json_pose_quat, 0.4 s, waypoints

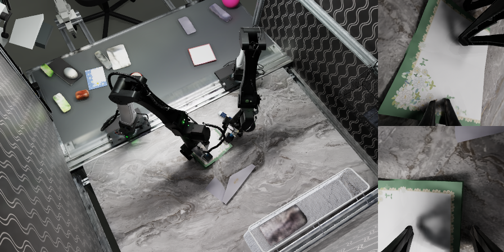R 263 -81 20, 35 20 -92, 22 -97 -13, 74. L 244 52 12, 4 -65 -76, -82 -45 34, 12. Camera 729 -393 1390, -40 22 -89, 49 87 0
{"right": {"position": [0.263, -0.081, 0.020], "rotation": [0.087, -0.974, -0.096, -0.186], "gripper": 0.074}, "left": {"position": [0.244, 0.052, 0.012], "rotation": [0.299, 0.834, -0.428, 0.180], "gripper": 0.012}}

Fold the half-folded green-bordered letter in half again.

{"right": {"position": [0.255, -0.068, 0.001], "rotation": [0.078, -0.975, -0.097, -0.185]}, "left": {"position": [0.240, 0.060, 0.001], "rotation": [0.279, 0.847, -0.423, 0.163]}}
